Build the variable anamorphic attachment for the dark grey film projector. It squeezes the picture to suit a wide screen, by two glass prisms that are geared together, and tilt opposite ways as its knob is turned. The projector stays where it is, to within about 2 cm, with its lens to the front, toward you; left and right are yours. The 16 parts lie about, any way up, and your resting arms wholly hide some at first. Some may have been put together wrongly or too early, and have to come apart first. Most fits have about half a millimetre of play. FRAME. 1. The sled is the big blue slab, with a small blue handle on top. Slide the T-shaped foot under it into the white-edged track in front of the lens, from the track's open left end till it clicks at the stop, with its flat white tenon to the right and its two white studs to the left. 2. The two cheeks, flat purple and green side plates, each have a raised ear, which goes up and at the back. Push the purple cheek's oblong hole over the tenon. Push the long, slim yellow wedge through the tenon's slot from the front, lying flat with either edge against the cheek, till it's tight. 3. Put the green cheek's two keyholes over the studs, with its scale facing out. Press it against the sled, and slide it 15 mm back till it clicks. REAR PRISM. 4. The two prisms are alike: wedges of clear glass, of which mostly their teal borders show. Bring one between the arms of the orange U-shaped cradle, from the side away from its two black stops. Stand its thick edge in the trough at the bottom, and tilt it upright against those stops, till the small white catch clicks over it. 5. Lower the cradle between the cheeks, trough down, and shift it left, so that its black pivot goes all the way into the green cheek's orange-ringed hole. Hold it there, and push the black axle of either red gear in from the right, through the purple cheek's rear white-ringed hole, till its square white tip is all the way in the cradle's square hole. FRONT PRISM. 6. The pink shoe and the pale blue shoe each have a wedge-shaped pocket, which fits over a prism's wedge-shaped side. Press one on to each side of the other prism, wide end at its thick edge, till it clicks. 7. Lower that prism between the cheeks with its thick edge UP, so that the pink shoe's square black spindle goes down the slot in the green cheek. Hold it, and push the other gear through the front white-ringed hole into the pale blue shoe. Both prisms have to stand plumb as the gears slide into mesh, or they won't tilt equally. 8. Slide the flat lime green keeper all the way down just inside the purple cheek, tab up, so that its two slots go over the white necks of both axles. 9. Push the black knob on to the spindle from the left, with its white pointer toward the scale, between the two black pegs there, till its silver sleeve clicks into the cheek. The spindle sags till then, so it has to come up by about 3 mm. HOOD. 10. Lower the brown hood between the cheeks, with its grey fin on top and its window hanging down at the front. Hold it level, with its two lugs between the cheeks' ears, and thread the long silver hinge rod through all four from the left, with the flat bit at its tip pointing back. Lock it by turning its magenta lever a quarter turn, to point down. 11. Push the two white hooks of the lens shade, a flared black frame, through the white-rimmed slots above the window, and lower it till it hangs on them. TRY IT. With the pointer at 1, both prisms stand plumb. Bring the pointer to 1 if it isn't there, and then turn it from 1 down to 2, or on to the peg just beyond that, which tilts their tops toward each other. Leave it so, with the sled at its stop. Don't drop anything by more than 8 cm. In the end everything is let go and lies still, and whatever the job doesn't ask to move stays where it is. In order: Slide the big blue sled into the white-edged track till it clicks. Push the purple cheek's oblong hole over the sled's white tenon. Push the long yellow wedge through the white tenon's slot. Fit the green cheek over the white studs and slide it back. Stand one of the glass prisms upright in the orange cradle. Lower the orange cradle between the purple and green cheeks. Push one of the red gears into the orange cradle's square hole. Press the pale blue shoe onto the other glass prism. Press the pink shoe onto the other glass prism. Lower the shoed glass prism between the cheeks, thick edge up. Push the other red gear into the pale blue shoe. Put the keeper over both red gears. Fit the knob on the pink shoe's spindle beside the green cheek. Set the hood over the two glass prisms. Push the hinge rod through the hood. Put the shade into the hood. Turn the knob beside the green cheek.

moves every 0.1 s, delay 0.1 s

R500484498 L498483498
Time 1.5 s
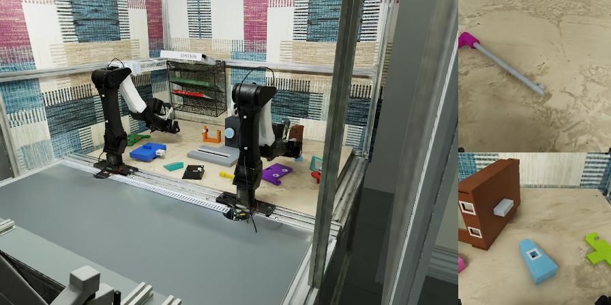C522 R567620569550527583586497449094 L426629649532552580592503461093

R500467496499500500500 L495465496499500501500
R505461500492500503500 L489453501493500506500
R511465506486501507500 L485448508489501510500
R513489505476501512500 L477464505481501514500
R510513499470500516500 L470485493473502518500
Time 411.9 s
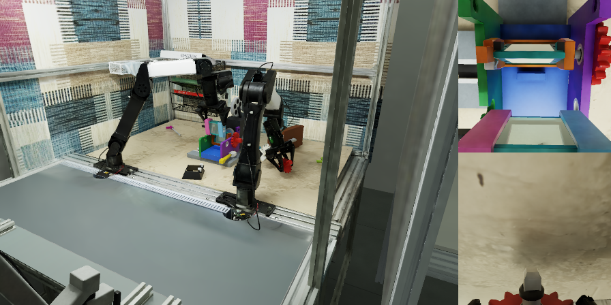C522 R560636542537589472567496574068 L488601581513597523587500451087

R501501486492498499490
R500500490494499499490
R499499493496499500490
R499499495
R499500497
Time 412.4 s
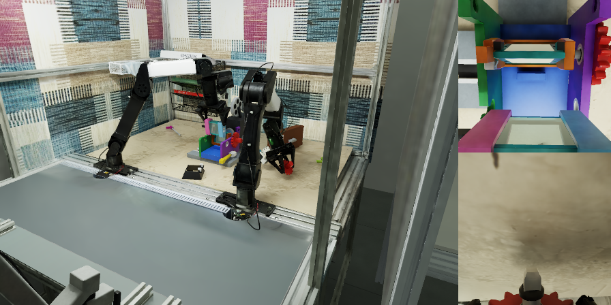C522 R561636539539586467566499575068 L488601581513597523587500451087

hold
hold
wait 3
R500503501502500501490
R500506501503499502490
R500509502504498502490
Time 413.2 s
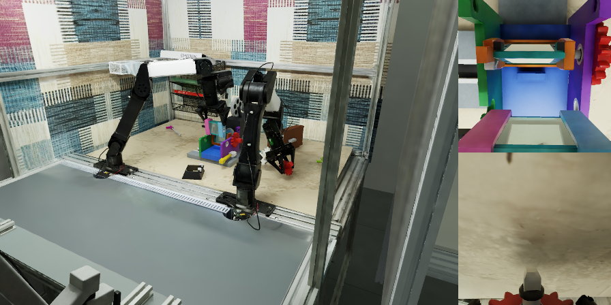C522 R560636538539586466565501576068 L488601581513597523587500451087

R500509506506498502490
R501506509507499501490
R502505510507500501490
R502506509507501500490
R502505507506501500490
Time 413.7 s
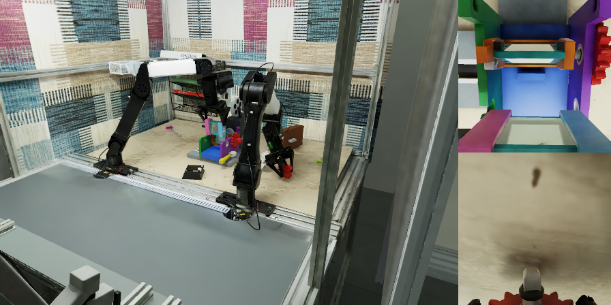C522 R560640537538586467563502578068 L488601581513597523587500451087

R502503507505501500490
R502501507505501500490
R502500507505502500490
R502500507505502501490
R502500507505502501490
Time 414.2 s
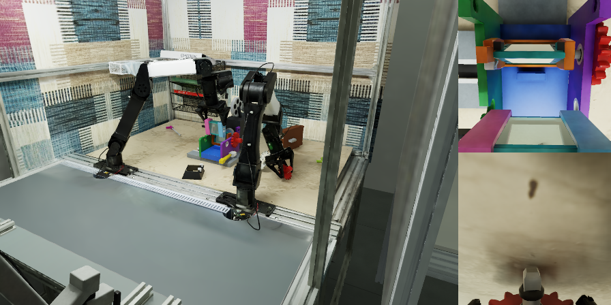C522 R560640537538587468562501578068 L488601581513597523587500451087

R501500506505501501490
R501500506504501500490
R501500507504501500490
R502500506504501499490
R502500506503500499490
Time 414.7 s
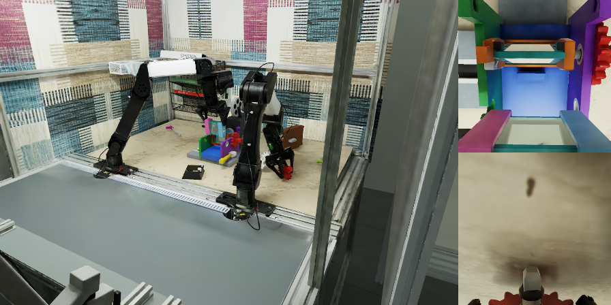C522 R560641537537587468563501577068 L488601581513597523587500451087

R502500506503500499490
R501499504
R500499503
hold
hold
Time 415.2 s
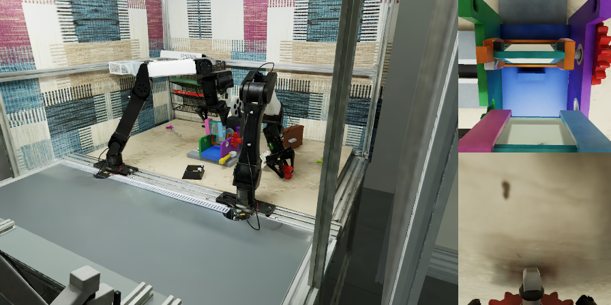C522 R561641539538588471563498577068 L488601581513597523587500451087

hold
hold
R500499500500500500516
R500499500500500500516
R500499499500500500512
R500498496
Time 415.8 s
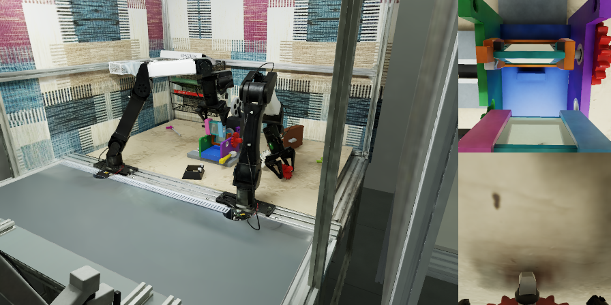C522 R560641540537589472564497577083 L488601581513597523587500451087

R500498495
R499498496
R495484499498501502500
R490471502498501504500
R493464500500504511500
R494465493501506517500
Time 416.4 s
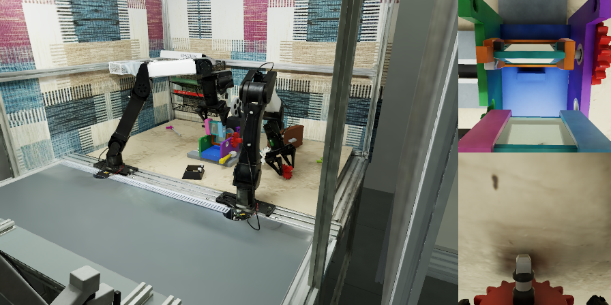C522 R560636542536589473564498577083 L488601581513597523587500451087

R495472485502507522500
R495478480502506525500
R492483483504504526461
R490486488507503526461
R491491492510502525479
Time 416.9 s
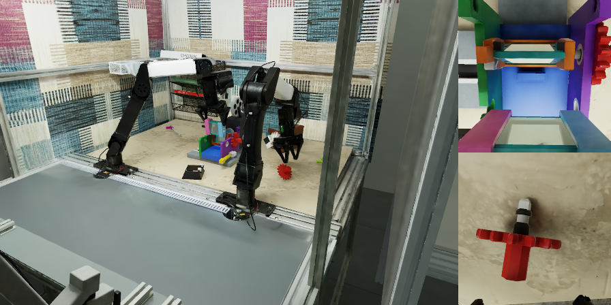C522 R563625539513597477573507568055 L488601581513597523587500451087

R492494494513502524500
R493499497515502522500
R494502500515501519500
R495502504514500515500
R496503505514500513500
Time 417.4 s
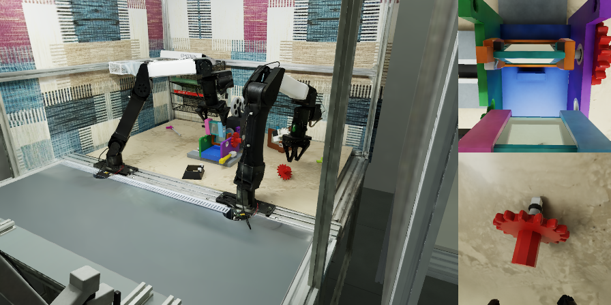C522 R564624535488599492575514564044 L488601581513597523587500451087

R498504505514501512500
R500506504515502512500
R498506504511500509500
R495507505507499507500
R493508505504498506500
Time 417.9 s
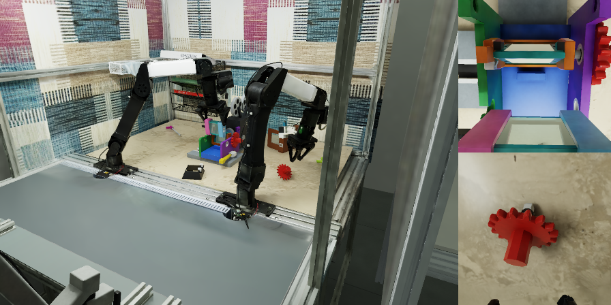C522 R566623535479598507577512563044 L488601581513597523587500451087

R493508504502498505500
R494508502501498505500
R494508501501499505500
R495508501500499504500
R496506501500500503500
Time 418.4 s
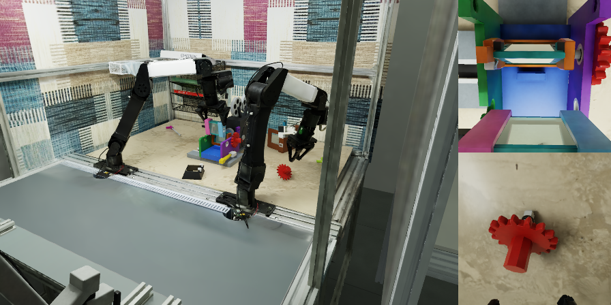C522 R565623536476597510575512565044 L488601581513597523587500451087

R498504501
hold
hold
hold
hold
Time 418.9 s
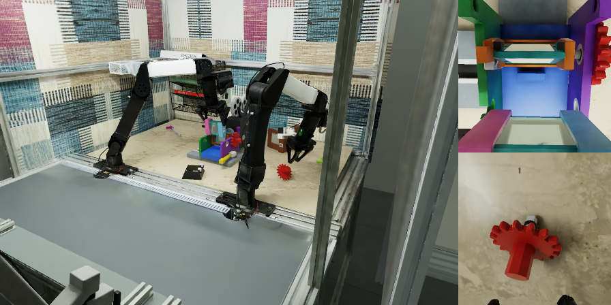C522 R565625536474596510575513565044 L488601581513597523587500451087

R497503498504500495500
R493507497508500490500
R490508498513500486500
R495503503517500481500
R502503509516500482500
R507505512512500486500
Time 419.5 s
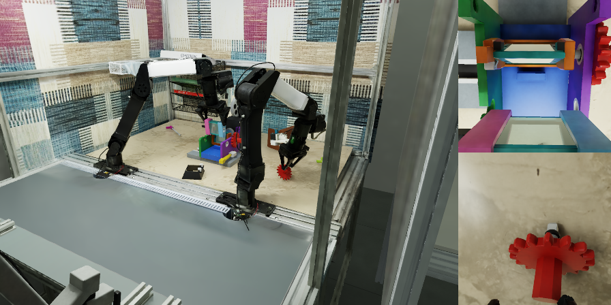C522 R558630533482597518576502565044 L488601581513597523587500451087

R509505513509500489500
R508505511507501492500
R506503509506501493500
R507500509506501493500
R506500509505501494500
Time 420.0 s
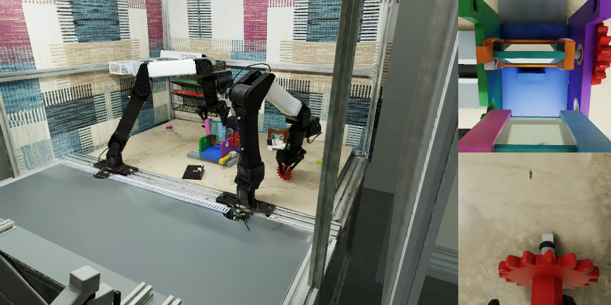C522 R558635534489596524575492566044 L488601581513597523587500451087

R506500508504502495500
R506497507504502496500
R505496506503502496500
R505495505503501497500
R504495504502501497500
